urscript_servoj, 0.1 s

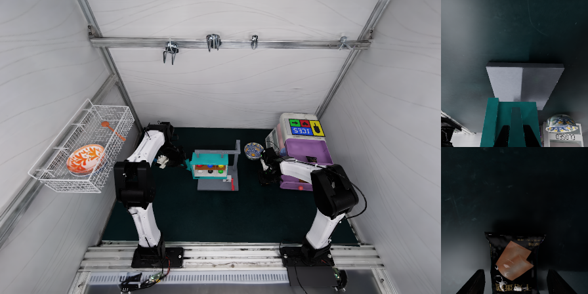R joints 20 105 62 -32 4 13, 356 -190 25, 27 2 -96, 10 -99 1, 58. L joints -3 111 97 -77 25 -91, 363 224 144, -2 -42 -91, 100 -1 -2, 10. Camera -125 64 865, 64 -2 -76, -1 -100 1
servoj([0.3455, 1.8350, 1.0897, -0.5537, 0.0714, 0.2257]) # right
rq_move(88) # right
servoj([-0.0446, 1.9349, 1.6987, -1.3381, 0.4294, -1.5946]) # left
rq_move(226) # left

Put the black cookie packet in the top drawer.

servoj([0.3463, 1.8494, 1.0651, -0.4883, 0.0725, 0.2263]) # right
rq_move(91) # right
rq_move(255) # left
